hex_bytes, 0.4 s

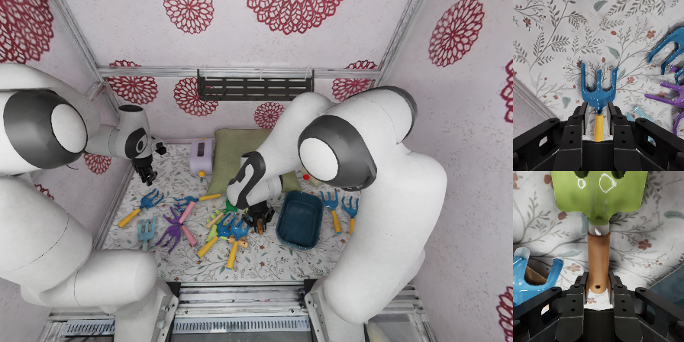R 26 842 386, 11 91 -39, 96 0 27, 21. L -447 740 546, -17 97 -15, 82 5 -56, 23. Camera 868, 1 78 63, 100 -1 0

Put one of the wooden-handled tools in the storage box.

6797F558D807807800FFC800800800800800800BCA
